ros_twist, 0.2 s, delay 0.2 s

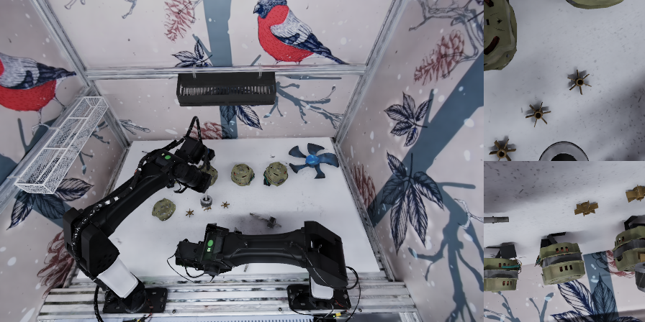R 182 3 163, 76 -8 -64, 21 97 14, 64. L 329 77 204, 31 -25 -92, -48 -87 8, 8. Camera -121 -56 880, 64 0 -77, -2 -100 -1

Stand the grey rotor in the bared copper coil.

right_twist: {linear: {x: 0.000, y: 0.000, z: 0.000}, angular: {x: 0.00, y: 0.00, z: 0.00}}
right_gripper: {position: 0.064}
left_twist: {linear: {x: 0.065, y: 0.101, z: 0.017}, angular: {x: -0.03, y: -0.16, z: 0.24}}
left_gripper: {position: 0.000}
